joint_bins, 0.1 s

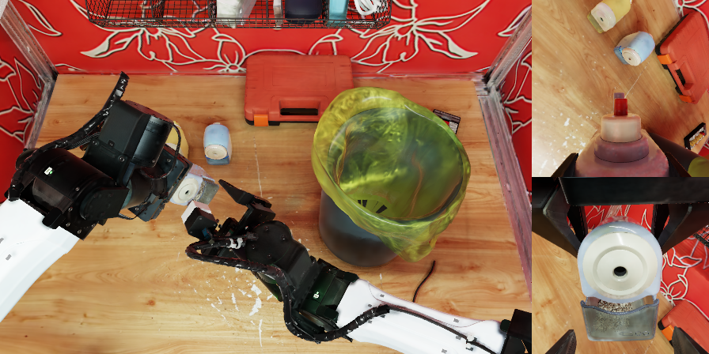R joints 61 89 50 26 17 -27, 279 78 236, 72 66 -21, 66 -56 50, 67. L joints -32 83 86 -62 -10 -81, 315 145 260, 52 -13 -84, 66 -56 50, 54. Camera 12 -24 838, 46 3 -89, 2 -100 -2

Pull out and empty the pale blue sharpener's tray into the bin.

128 130 130 128 128 128 186 128 128 128 128 128 128 37
